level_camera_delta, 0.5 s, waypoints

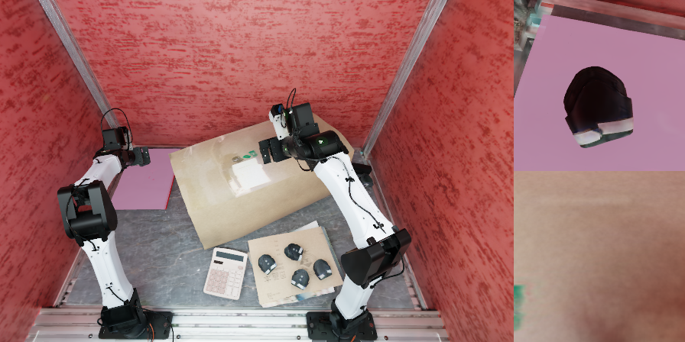R 65 541 548, -31 66 68, 91 0 41, 90. L -492 757 698, -17 70 69, 97 0 23, 90. Camera 878, 1 77 64, 100 -1 0

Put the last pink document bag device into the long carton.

R500500500500500500501 L483578567498500499501
